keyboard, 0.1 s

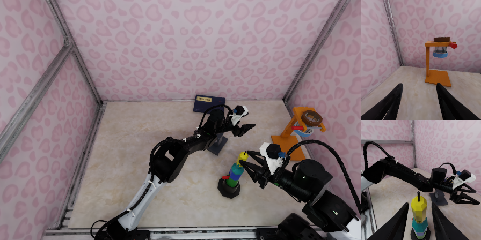R 219 584 309, -71 20 68, 69 0 72, 45. L 313 695 564, 96 -2 26, 26 5 -96, 65. Camera 871, 0 78 63, 100 0 0

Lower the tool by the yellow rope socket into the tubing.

R> a1 f2 w1
